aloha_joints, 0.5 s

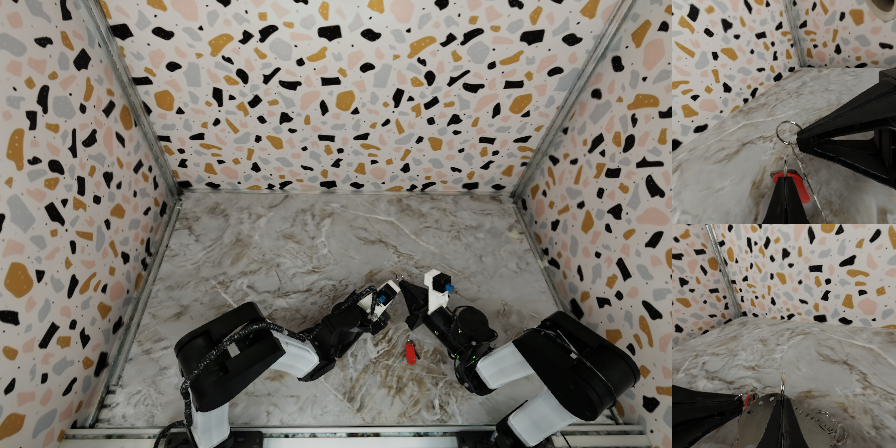R joints 29 94 11 81 -6 11, 313 -107 137, 81 58 -3, 57 -80 -18, 2. L joints -56 105 37 60 -14 15, 300 -61 135, 74 -66 -13, -66 -69 -29, 2. Camera -115 75 875, 64 -2 -77, -1 -100 2
[-0.982, 1.827, 0.651, 1.039, -0.242, 0.265, 0.02, 0.506, 1.638, 0.196, 1.409, -0.108, 0.184, 0.02]

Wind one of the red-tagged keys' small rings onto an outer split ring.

[-0.985, 1.842, 0.651, 1.039, -0.253, 0.265, 0.00, 0.505, 1.636, 0.175, 1.413, -0.113, 0.173, 0.01]
